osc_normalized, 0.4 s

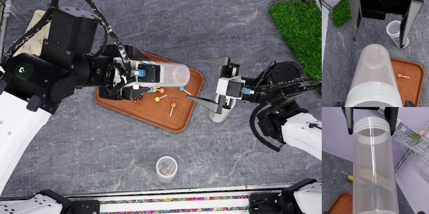R 277 -44 253, 21 98 4, 85 -20 49, 81. L 264 65 314, 26 -73 -63, -89 8 -45, 55. Camera -17 46 864, 35 -2 -94, -4 -100 1

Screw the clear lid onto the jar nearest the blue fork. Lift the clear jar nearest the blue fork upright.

[-0.018, -0.142, -0.008, 0.007, -0.001, 0.002, -0.74, 0.143, 0.205, -0.115, 0.213, 0.033, 0.024, 0.71]
